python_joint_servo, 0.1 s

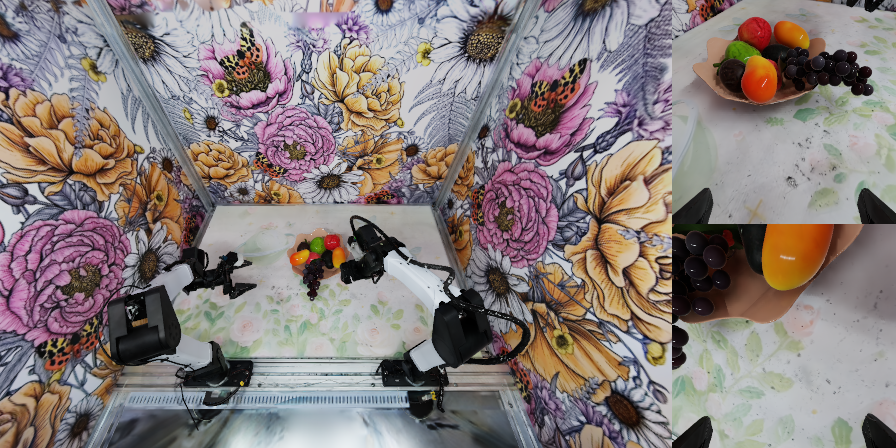R joints 26 86 66 -53 -11 9, 275 -126 133, 19 31 -93, 36 -90 -23, 93. L joints 19 87 46 -43 65 82, 281 240 127, 33 -85 -42, -93 -37 1, 94. Camera -131 -58 889, 65 0 -76, 0 -100 0
right.servo_j([0.461, 1.495, 1.160, -0.919, -0.185, 0.158])
right.gripper.move(0.093)
left.servo_j([0.339, 1.513, 0.805, -0.746, 1.134, 1.430])
left.gripper.move(0.094)

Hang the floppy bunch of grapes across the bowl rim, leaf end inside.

right.servo_j([0.227, 1.331, 0.886, -0.596, -0.549, -0.366])
right.gripper.move(0.094)
